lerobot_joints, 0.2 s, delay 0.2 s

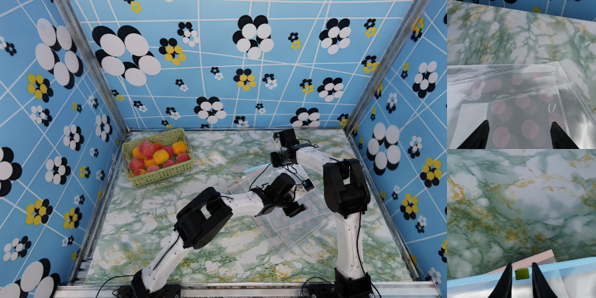R joints 13 130 94 -23 0 2, 533 -180 20, 50 11 -86, 20 -98 -1, 20. L joints -56 135 93 6 13 10, 314 -232 53, 25 -78 -57, -96 -30 -1, 66. Camera -108 61 884, 64 0 -77, -1 -100 -1
{"right_j1.pos": 13.2, "right_j2.pos": 129.7, "right_j3.pos": 94.3, "right_j4.pos": -23.4, "right_j5.pos": 0.3, "right_j6.pos": 1.5, "right_grip.pos": 22, "left_j1.pos": -56.4, "left_j2.pos": 134.5, "left_j3.pos": 93.2, "left_j4.pos": 6.1, "left_j5.pos": 12.9, "left_j6.pos": 10.1, "left_grip.pos": 72}

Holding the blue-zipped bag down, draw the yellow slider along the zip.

{"right_j1.pos": 13.3, "right_j2.pos": 129.7, "right_j3.pos": 94.1, "right_j4.pos": -22.4, "right_j5.pos": 1.3, "right_j6.pos": 1.6, "right_grip.pos": 5, "left_j1.pos": -56.4, "left_j2.pos": 134.5, "left_j3.pos": 93.2, "left_j4.pos": 6.2, "left_j5.pos": 12.9, "left_j6.pos": 10.2, "left_grip.pos": 71}
